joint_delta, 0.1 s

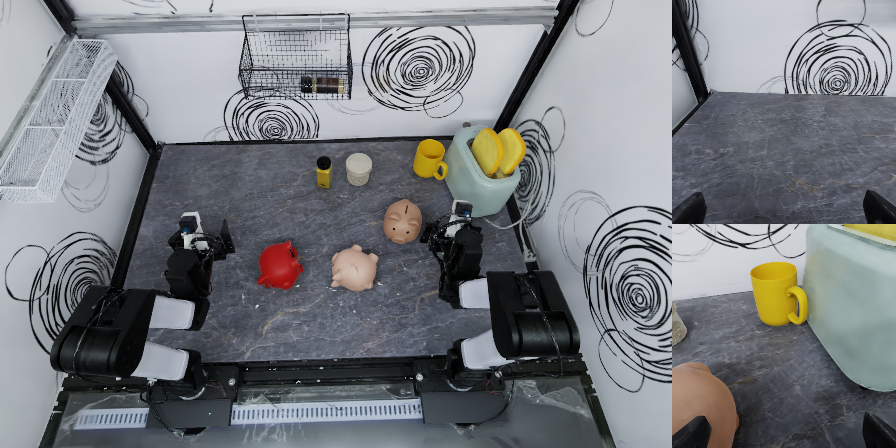R joints -1 86 14 54 3 5, 367 -322 108, 95 -8 -31, -10 -99 -6, 94. L joints -7 85 9 68 -12 0, 353 296 138, 99 8 -14, 8 -100 -1, 94. Camera -109 -23 915, 51 -1 -86, -3 -100 0

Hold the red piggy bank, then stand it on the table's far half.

R490480505469475501460 L501480505463513509460
